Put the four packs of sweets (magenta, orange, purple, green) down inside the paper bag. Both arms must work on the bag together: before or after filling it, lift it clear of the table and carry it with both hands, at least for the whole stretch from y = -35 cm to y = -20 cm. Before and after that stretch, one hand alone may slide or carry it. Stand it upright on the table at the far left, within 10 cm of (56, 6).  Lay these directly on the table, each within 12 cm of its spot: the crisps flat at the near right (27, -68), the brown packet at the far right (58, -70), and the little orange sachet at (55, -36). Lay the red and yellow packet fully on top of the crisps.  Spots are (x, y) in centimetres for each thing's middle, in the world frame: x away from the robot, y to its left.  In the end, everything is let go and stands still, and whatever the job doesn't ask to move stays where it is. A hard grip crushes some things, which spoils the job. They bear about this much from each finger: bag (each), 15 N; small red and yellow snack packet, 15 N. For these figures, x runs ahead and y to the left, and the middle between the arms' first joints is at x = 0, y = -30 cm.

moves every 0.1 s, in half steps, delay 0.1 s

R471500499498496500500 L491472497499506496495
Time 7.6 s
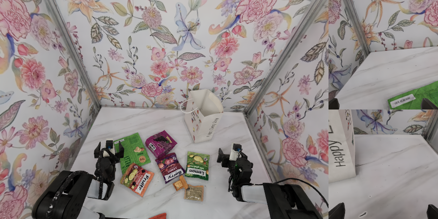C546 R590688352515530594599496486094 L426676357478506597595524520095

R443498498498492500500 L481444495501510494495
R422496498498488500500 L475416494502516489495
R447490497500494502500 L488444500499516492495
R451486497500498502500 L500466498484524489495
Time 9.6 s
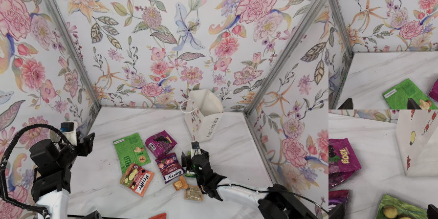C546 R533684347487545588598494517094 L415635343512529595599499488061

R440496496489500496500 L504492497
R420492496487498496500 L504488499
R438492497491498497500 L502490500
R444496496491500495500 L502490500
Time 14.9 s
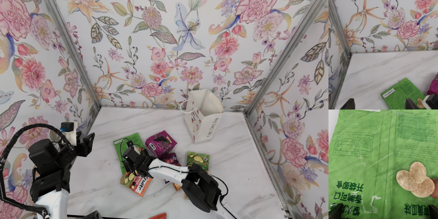C546 R456704348465573558585499553094 L415634343514528595599499486058

R490514512
R494516511
R495518509
R497520509
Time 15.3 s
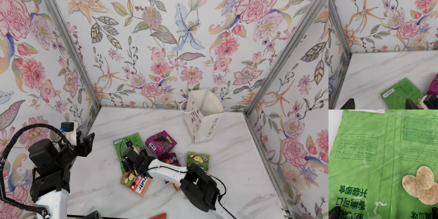C546 R454705349463572558584500554094 L415634343514528595599499486058

R499518506502496500495
R501518504502496498495
R502516502502496498495
R505516503501498496495
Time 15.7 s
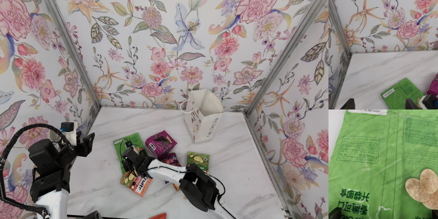C546 R453705349462572559584500554089 L415634343514528595599499486058

R507516503499498496495
R507516503499498496495
R506516501499498496495
R506514499499498496495
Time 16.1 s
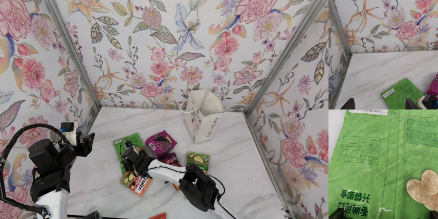C546 R453706349462571559584500555082 L415634343514528595599499486058

R506512499499498496495
R508512499499500496495
R508512499497500496495
R508512499497500496495
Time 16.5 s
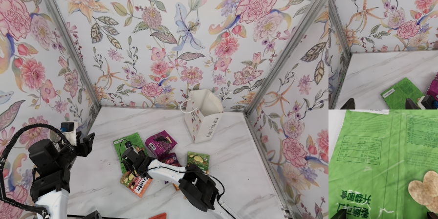C546 R453706349461571559583500555076 L415634343514528595599499486058

R508512499497500496495
R508510499497502496495
R506508499498502498495
R506506497500500498495
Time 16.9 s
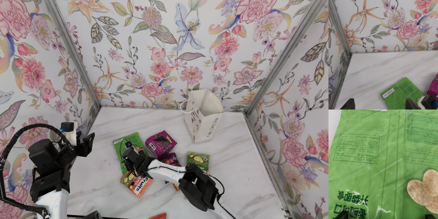C546 R453706350462571559583499555069 L415634343514528595599499486058

R504506497500500498495
R503506495498500498495
R505506495497500496495
R505506495497500496495
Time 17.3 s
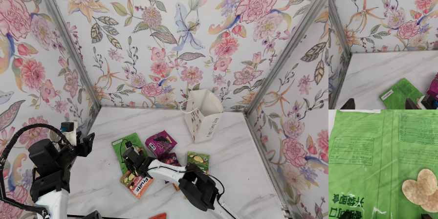C546 R453706350461571559583500555063 L415634343514528595599499486058

R505506495
R505506495
R505506495
R505506495
R505506495
R506506497
R504504497
R504504497
R504504497
R504504497
R504504497
R504504497
R504502497
R504504497
R504504497
R504504497
R500494502500500498495
R499486508500500498508
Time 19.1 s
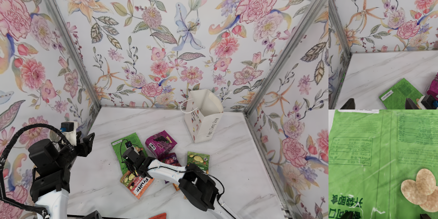C546 R453706350462571559583500555062 L415634343514528595599499486058

R490484522
R478482538
R469482554505500505500
R463480564506500509500
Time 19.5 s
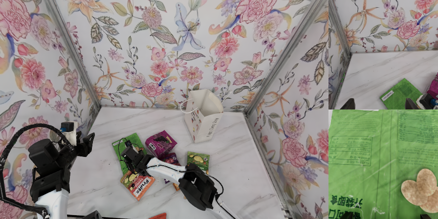C546 R453706351466576556583497555062 L415634343514528595599499486058

R461478568508500511500
R461478568508500511500
R460444552519498517500
R462410535529498523500
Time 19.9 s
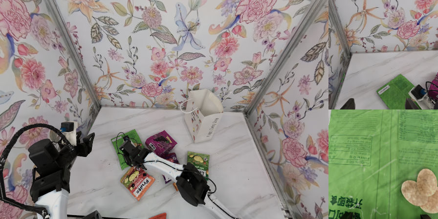C546 R450706358467576555584497554062 L415634343514528595599499486058

R460376525537498528500
R456344526545498535500
R457346532542500533500
R453348533539500536500
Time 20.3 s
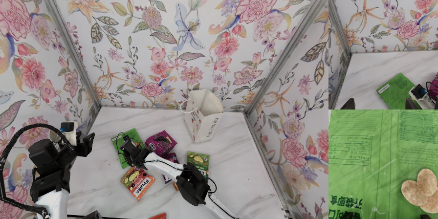C546 R452706358467575558583494555062 L415634343514528595599499486058

R447350536535502538500
R447350536536502540500
R447350536534502541500
R447350536534502541500
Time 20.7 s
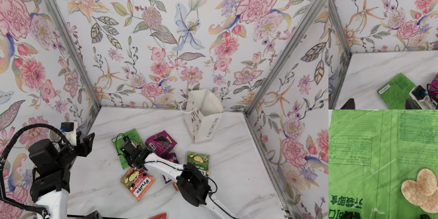C546 R452706358468574559583492555062 L415634343514528595599499486058

R449354533532502541500
R451364531529500539500
R448356528534500541500
R451362523537500538500
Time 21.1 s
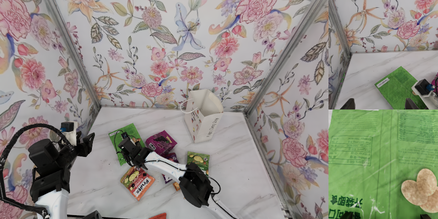C546 R448691360461565566584495554062 L415634343514528595599499486058

R471370487533498525500
R490374453531498513500
R520398444523498502500
R536416453520500498500
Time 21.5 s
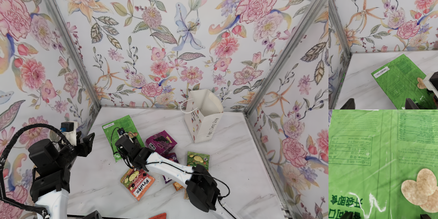C546 R448673353458555572583491555062 L415634343514528595599499486058

R552442471516502497500
R537474489512504498500
R544492496508504497500
R552500493508502497500
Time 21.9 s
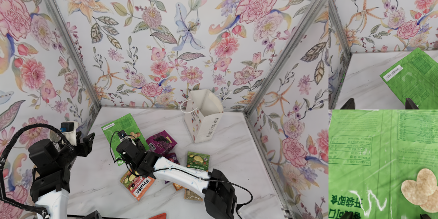C546 R456664347460553575582484555062 L415634343514528595599499486058

R568502484505500493500
R545490492506500501500
R542480497509500506500
R550492497507502505500
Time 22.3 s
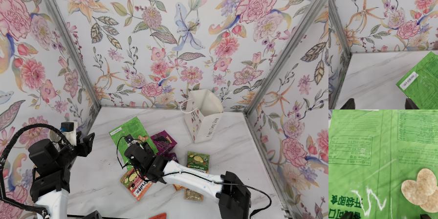C546 R467663341463556574580478556062 L415634343514528595599499486058

R569506490506502501500
R547504500505502503500
R545498500507502507500
R548500498506502509500
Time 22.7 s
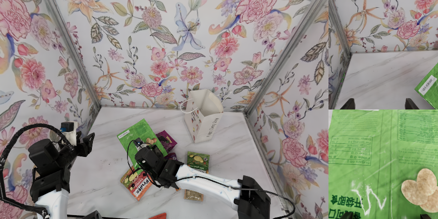C546 R478664337465557575579475556062 L415634343514528595599499486058

R565510490505502507500
R547504500505502507500
R541498501506502511500
R544502496504500511500
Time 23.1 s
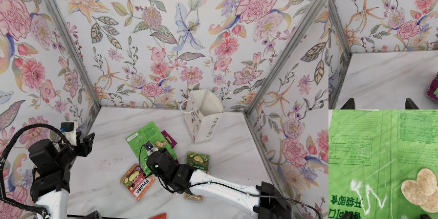C546 R490664334467557575579473555062 L415634343514528595599499486058

R561512487502500510500
R542508495502500510500
R538506495500498512500
R539510491498496513500
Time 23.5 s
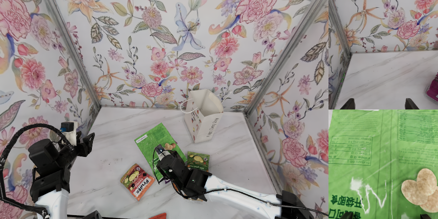C546 R501664330468557576580473554062 L415634343514528595599499486058

R558520484496496511500
R539514491498496513500
R537512489498496513500
R540518487496494511500
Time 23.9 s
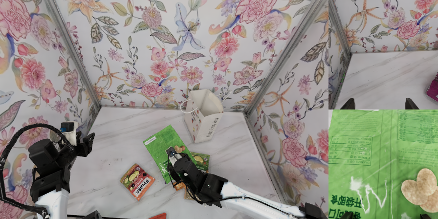C546 R512665327467556576581475554062 L415634343514528595599499486058

R556524482494494509500
R539516489495494509500
R538518487493494507500
R544526486491492508500
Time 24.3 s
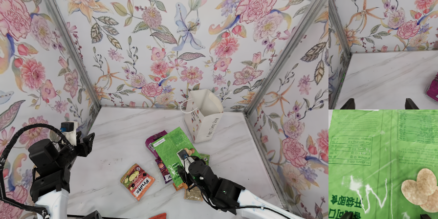C546 R523665324465556575581478554062 L415634343514528595599499486058

R562534481489494506500
R542530484489494506500
R536526485489492506500
R542532486487492506500
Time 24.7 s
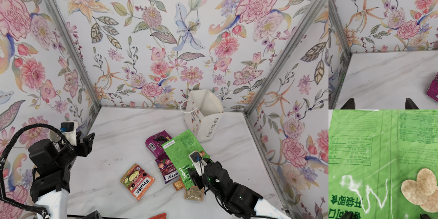C546 R534666321465557574582481554062 L415634343514528595599499486058

R562538483487494504500
R540530485489492504500
R536528487487490506500
R541532491485492507500
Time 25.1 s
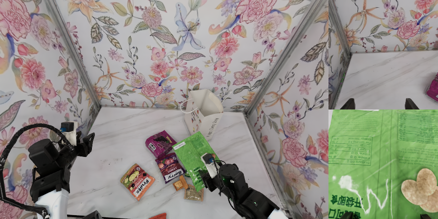C546 R546668319466559573584484552062 L415634343514528595599499486058

R559536491483496507500
R537530491487494506500
R531528490487490508500
R535530492487492508500
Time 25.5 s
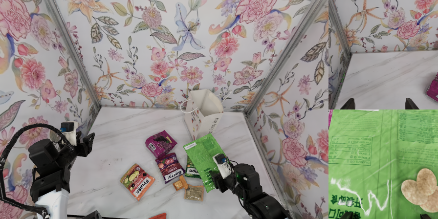C546 R558670317469561573587487548062 L415634343514528595599499486058

R556532494486496511500
R534528496490494510500
R529526493490490512500
R532526494492490512500
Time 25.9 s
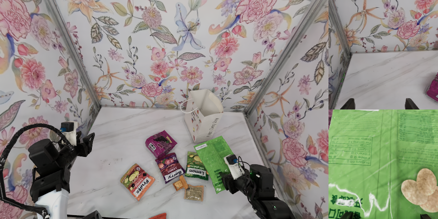C546 R569673316474564572590490542062 L415634343514528595599499486058

R555526498492496514500
R533522500494494513500
R529522501495490515500
R533518502499490514500
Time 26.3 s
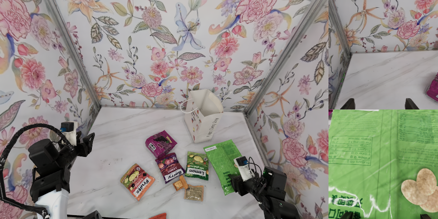C546 R580676315478567570593493536062 L415634343514528595599499486058

R558520504499496516500
R538512507502494514500
R534510510506490513500
R541508513510490510500
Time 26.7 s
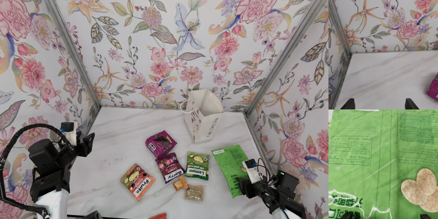C546 R590682312479572567595499531062 L415634343514528595599499486058

R561512512508496511500
R545508514510494510500
R537518514509492506500
R539528513509492503500
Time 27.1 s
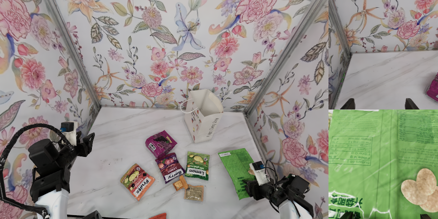C546 R600686311481573565596501527062 L415634343514528595599499486058

R547540512509494503500
R541536513507496503500
R521536517511494502500
R505538517513494504500
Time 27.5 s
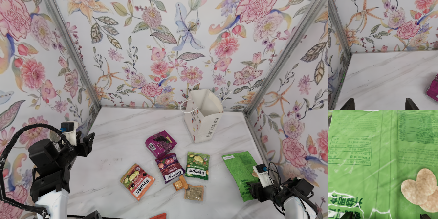C546 R607692310483575564596499527062 L415634343514528595599499486058

R499546514512494508500
R494544511510496510500
R496528513510496510500
R495522515512498508500
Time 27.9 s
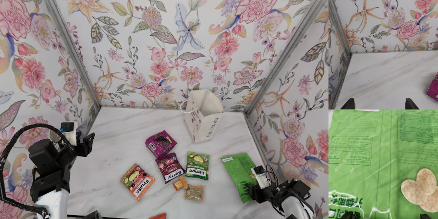C546 R607698311482575564596498529062 L415634343514528595599499486058

R494522513510498510500
R490526510508498513500
R490528510509498515500
R488522510508498513500
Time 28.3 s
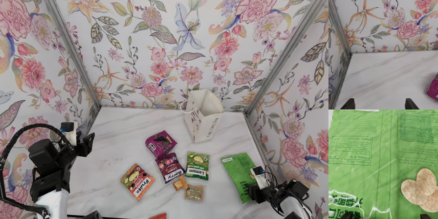C546 R608700311483575564596497529062 L415634343514528595599499486058

R488522510508498513500
R488520510508498513500
R487518508509498515500
R487516506507498515500
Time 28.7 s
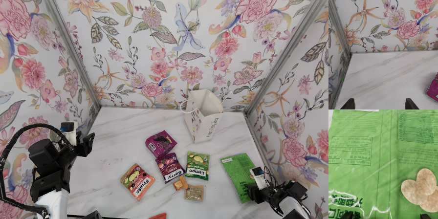C546 R608702311484575565596496529062 L415634343514528595599499486058

R485512507507498515500
R485510507507498515500
R485510507507498515500
R485510507507498515500
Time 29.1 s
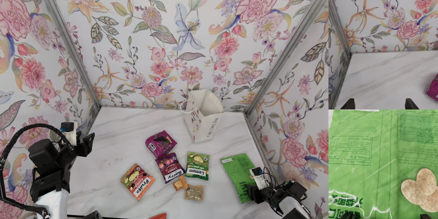C546 R608703311483575564596496529062 L415634343514528595599499486058

R485506507508498513500
R489500506508498511500
R493494507507498507500
R497496505
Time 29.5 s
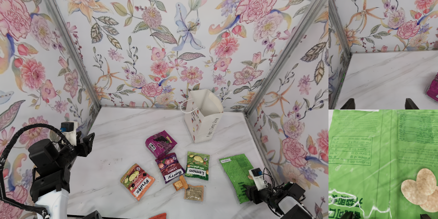C546 R607704312479572566596501529062 L415634343514528595599499486058

R498496502
hold
hold
hold
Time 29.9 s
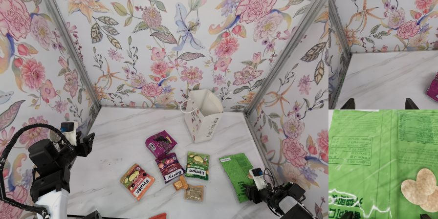C546 R606703312478571567595502530062 L415634343514528595599499486058

hold
R502500500500500498522
R500500500500500498522
R502500500498500498513
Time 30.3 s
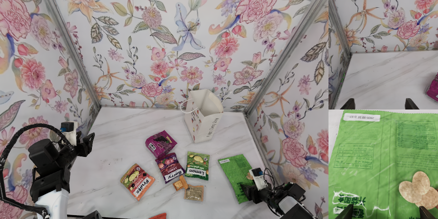C546 R606703312478571567595502530083 L415634343514528595599499486058

hold
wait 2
R503480493
R506458489
R507428481
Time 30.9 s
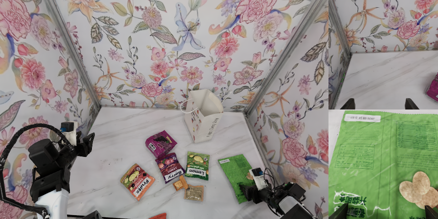C546 R607701312478571567595501530083 L415634343514528595599499486058

R505414473
R480404489493496505473
R455400510490492512473
R431400535484488513485
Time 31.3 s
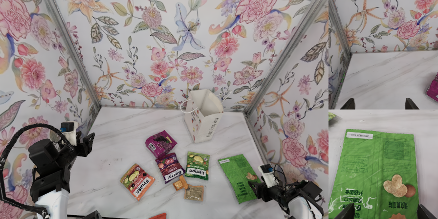C546 R609684313481570569595495532057 L415634343514528595599499486058

R425406546480492514500
R424416554474500513500
R429424557472506511500
R432434563471512507500
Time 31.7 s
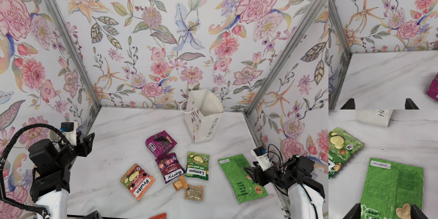C546 R595666324471572562590499543057 L415634343514528595599499486058

R437442568470518505500
R448454562472522501500
R461462556477524498500
R468468550479524496500
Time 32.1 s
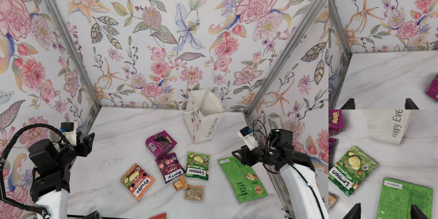C546 R583655336470578555590504543057 L415634343514528595599499486058

R484484533483520497500
R482482538487520496500
R475480541489518494500
R461468554491516494500
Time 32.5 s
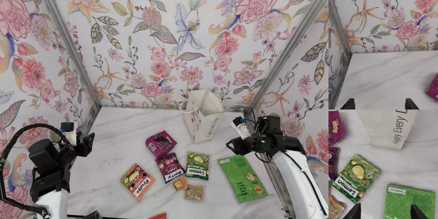C546 R577651343473582551592506538057 L415634343514528595599499486058

R473476543493514493500
R479480542493516493500
R475482545493518493500
R460472558495516493500
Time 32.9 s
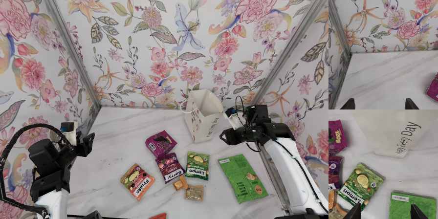C546 R570646350476583550593505536057 L415634343514528595599499486058

R471482544497514494500
R473484543497516494500
R471484544499518492500
R458474560501516492500
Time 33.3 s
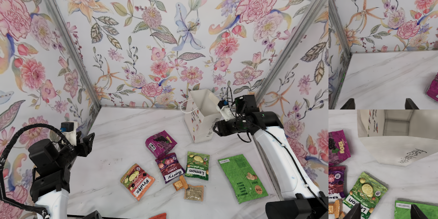C546 R563641358479584550594504533057 L415634343514528595599499486058

R467484544501514494500
R471488544501516494500
R471492542501516494500
R462486551505514495500
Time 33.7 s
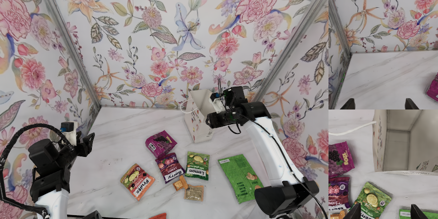C546 R556637365481583552595502530057 L415634343514528595599499486058

R462492547505512495500
R474498539503512495500
R482500534503512495500
R487502529504512497500
